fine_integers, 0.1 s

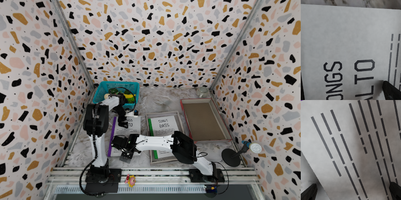R 142 174 27, 23 20 -95, 94 -31 16, 103. L 356 206 26, -12 -30 -95, -99 -4 13, 105. Camera -136 54 862, 65 -2 -76, 0 -100 2
14157,17376,2690,-24762,-18378,-4714,10344,35589,20638,2616,20652,-19456,1722,10480

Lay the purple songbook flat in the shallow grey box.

14190,17365,2689,-24756,-18392,-4715,10363,35966,20506,2998,20544,-19328,1684,10436
